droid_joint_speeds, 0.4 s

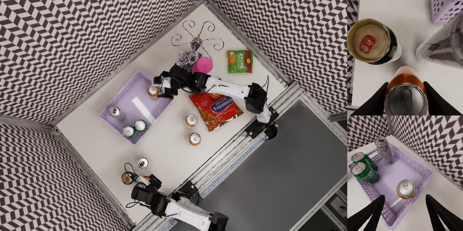R joints 28 119 100 -21 -18 -15, 488 11 171, 50 61 -61, 78 -63 1, 80. L joints 28 47 35 -53 9 20, 184 371 93, 44 5 -90, 11 -99 0, 66. Camera 210 164 1382, 10 -9 -99, -66 -75 0

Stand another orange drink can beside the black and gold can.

[-0.01, 0.00, -0.01, 0.02, -0.03, 0.00, 0.12, 0.02, -0.01, -0.01, 0.00, 0.01, 0.01, 0.72]
